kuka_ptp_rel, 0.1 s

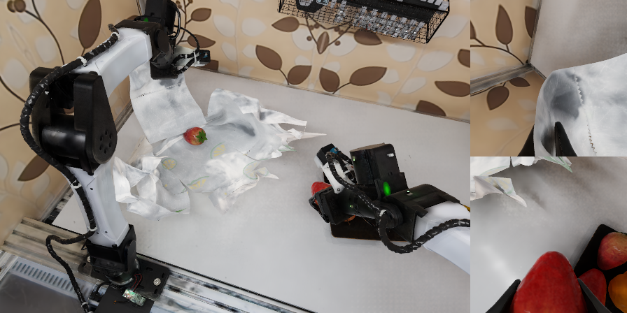R joints 36 76 47 -25 -7 -7, 263 -86 112, 40 45 -80, 72 -69 -2, 54. L joints 6 104 93 -38 -13 77, 487 389 203, 60 29 -74, -69 -28 -67, 13. Camera -117 3 710, 57 18 -80, 30 -95 0

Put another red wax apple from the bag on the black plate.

R: PTP_REL {A1 -4.65, A2 -1.80, A3 -0.72, A4 -1.51, A5 -1.23, A6 -2.07}
R: GRIP(47.4)
L: GRIP(5.8)
